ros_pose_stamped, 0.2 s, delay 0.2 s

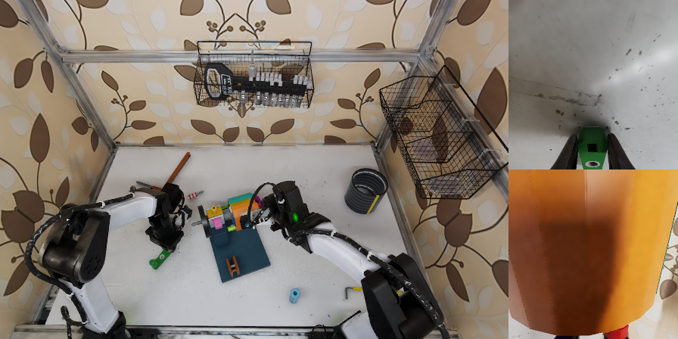R 358 -94 151, 68 40 -61, 59 20 78, 20. L 274 223 18, -11 6 -99, -50 -87 0, 25. Camera -112 -78 901, 63 3 -78, 2 -100 -2
right_pose: {position: {x: 0.3578, y: -0.0940, z: 0.1508}, orientation: {x: 0.495, y: 0.749, z: 0.397, w: 0.192}}
right_gripper: {position: 0.0197}
left_pose: {position: {x: 0.2738, y: 0.2233, z: 0.0181}, orientation: {x: -0.964, y: 0.259, z: 0.060, w: 0.016}}
left_gripper: {position: 0.0253}

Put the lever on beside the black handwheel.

right_pose: {position: {x: 0.3529, y: -0.0855, z: 0.1525}, orientation: {x: 0.484, y: 0.752, z: 0.409, w: 0.178}}
right_gripper: {position: 0.0000}
left_pose: {position: {x: 0.2712, y: 0.2244, z: 0.0508}, orientation: {x: -0.963, y: 0.262, z: 0.065, w: 0.015}}
left_gripper: {position: 0.0000}
